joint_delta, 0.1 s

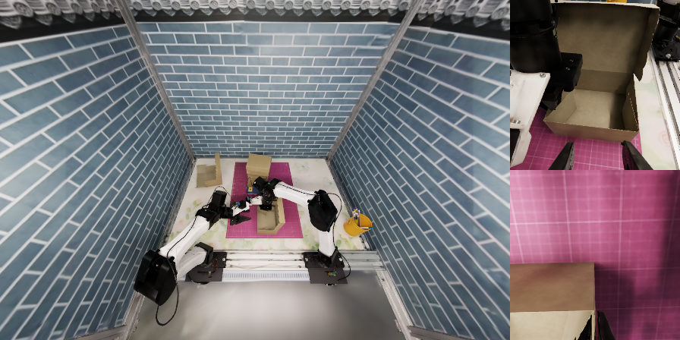R joints 47 116 90 -57 -6 -43, 269 7 59, 1 16 -99, 100 -1 0, 6. L joints -22 58 32 -21 52 41, 183 94 152, 10 -89 -45, -99 -11 1, 41. Camera -123 62 884, 64 -1 -76, 0 -100 1

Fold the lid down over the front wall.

R497494542428502497501 L500500500500500500499
